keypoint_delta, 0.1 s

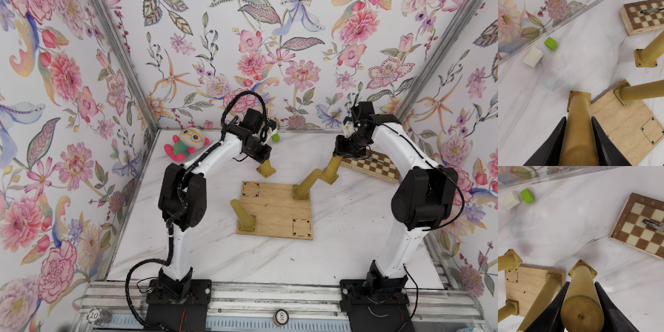R 331 694 587, -14 93 34, 98 17 -6, 35. L 46 693 589, 40 83 40, 75 -5 -65, 34. Camera 858, -1 79 61, 100 1 0

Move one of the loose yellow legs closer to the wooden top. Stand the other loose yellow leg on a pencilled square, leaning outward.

R499491479530497525512495507 L472474490521489477552487485
